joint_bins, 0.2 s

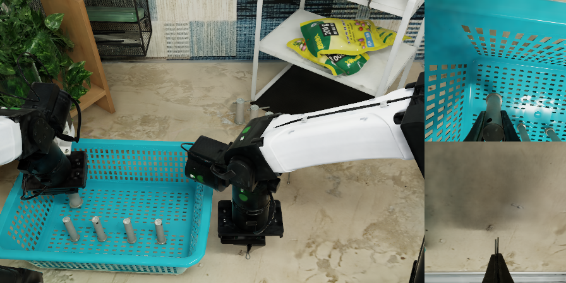R joints 61 100 64 -55 0 61, 142 -44 49, -2 -1 -100, 0 -100 1, 3. L joints -8 67 40 -43 -4 -11, 245 285 81, 33 3 -94, 8 -100 0, 19. Camera -244 0 713, 69 2 -72, 2 -100 -2

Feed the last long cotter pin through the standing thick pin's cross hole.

128 131 121 138 128 128 0 128 128 128 128 128 128 0
